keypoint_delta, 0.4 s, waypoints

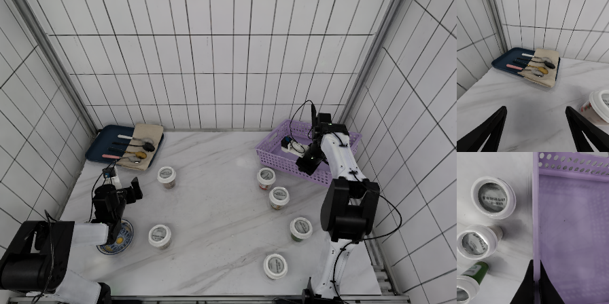R 264 760 552, -13 97 21, 63 -8 77, 5. L -388 793 513, -17 35 92, 98 -3 19, 92. Camera 889, 0 77 64, 100 0 0

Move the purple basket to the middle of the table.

R427457453506499512501499503 L500500500
